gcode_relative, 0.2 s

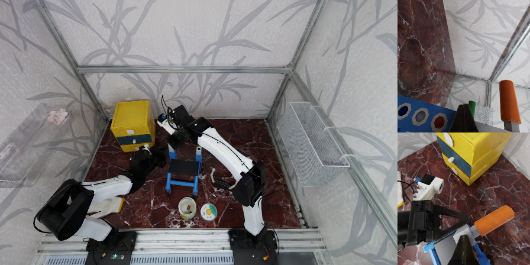R 362 56 268, 37 52 -77, 81 -58 -1, 0. L 376 83 181, 84 -49 -23, 26 -1 97, 0. Camera -119 -61 903, 63 -1 -77, -1 -100 1

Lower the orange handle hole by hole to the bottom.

T1 G91 G1 X0.8 Y-0.1 Z5.2 A0.1 B-0.2 C-0.1 S0.0
T2 G91 G1 X-0.2 Y-0.7 Z0.6 A-0.4 B-0.2 C-0.3 S0.0
